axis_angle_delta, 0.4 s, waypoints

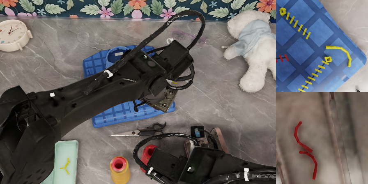R 166 -179 44, 36 -34 -87, -7 -94 33, 2. L 361 -61 84, 34 -14 -93, -50 -86 -6, 13. Camera 1 -3 702, 52 -1 -85, 0 -100 1

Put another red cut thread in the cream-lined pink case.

right position: 0.4 -0.3 1.2; rotation: 0.06 -0.99 -0.08 2.5; gripper: 0.0
left position: 0.1 -3.0 0.5; rotation: -0.80 -0.08 -0.60 4.9; gripper: 1.4
